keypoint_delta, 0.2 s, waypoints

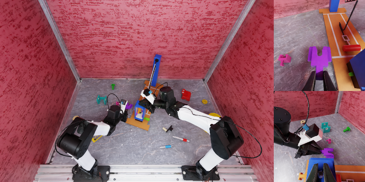R 33 690 474, -87 39 31, 33 -1 94, 8. L -72 821 503, 38 49 78, 90 0 -44, 12. Camera 893, 1 77 64, 100 -1 0

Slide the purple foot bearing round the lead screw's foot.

R500496500502500507497500493 L502479400485502506507502494
